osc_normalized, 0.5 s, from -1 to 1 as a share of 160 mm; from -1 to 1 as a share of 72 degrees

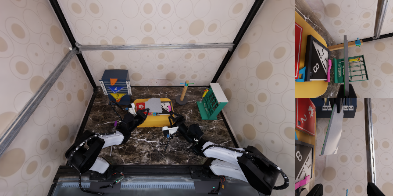R 287 -95 203, 84 54 0, 0 1 100, 55. L 341 55 188, 76 -64 -9, -8 -24 97, 5. Camera -123 54 879, 64 0 -77, -1 -100 -1

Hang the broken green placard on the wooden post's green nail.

[0.000, 0.000, 0.000, 0.000, 0.000, 0.000, -0.16, 0.005, -0.071, -0.045, -0.048, 0.044, -0.011, 1.00]
